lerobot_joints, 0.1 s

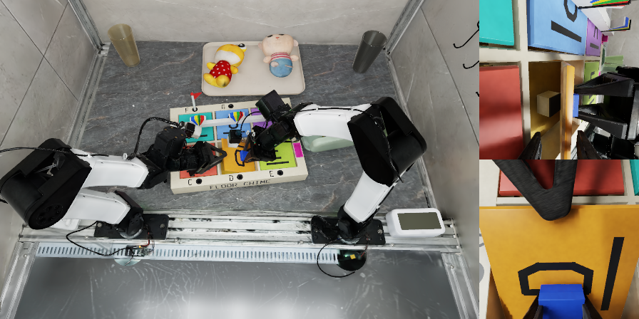R joints 39 98 52 -23 -29 -53, 220 -19 49, -7 57 -81, 99 13 0, 30. L joints -38 73 12 27 23 -66, 201 63 71, 36 -78 -51, 9 -52 85, 28. Camera -197 -1 840, 45 1 -89, 2 -100 1
{"right_j1.pos": 39.5, "right_j2.pos": 97.6, "right_j3.pos": 51.8, "right_j4.pos": -23.3, "right_j5.pos": -29.4, "right_j6.pos": -53.2, "right_grip.pos": 33, "left_j1.pos": -38.0, "left_j2.pos": 72.7, "left_j3.pos": 11.6, "left_j4.pos": 27.3, "left_j5.pos": 23.0, "left_j6.pos": -66.1, "left_grip.pos": 30}

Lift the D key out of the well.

{"right_j1.pos": 39.5, "right_j2.pos": 97.6, "right_j3.pos": 51.8, "right_j4.pos": -23.3, "right_j5.pos": -29.4, "right_j6.pos": -53.2, "right_grip.pos": 0, "left_j1.pos": -38.9, "left_j2.pos": 75.8, "left_j3.pos": 12.3, "left_j4.pos": 31.1, "left_j5.pos": 21.7, "left_j6.pos": -66.9, "left_grip.pos": 29}
